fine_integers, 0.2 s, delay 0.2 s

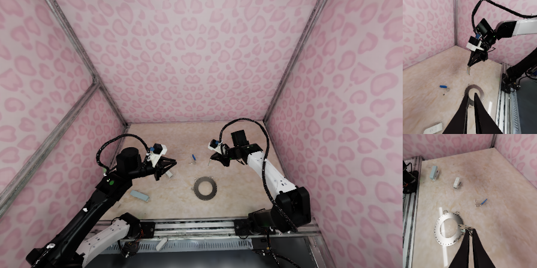R 299 -110 198, 21 75 -63, 96 -29 -2, 6. L 218 82 303, 39 -86 -32, -87 -46 17, 11. Camera -101 -45 888, 63 0 -77, -2 -100 -1
29934,-10983,19765,-19649,-14459,-9175,569,21842,8175,30255,18582,-9783,11858,1108

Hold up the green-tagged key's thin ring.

29976,-8810,24291,-18443,-13589,-9791,0,24079,3913,28000,19140,-9443,11644,1114
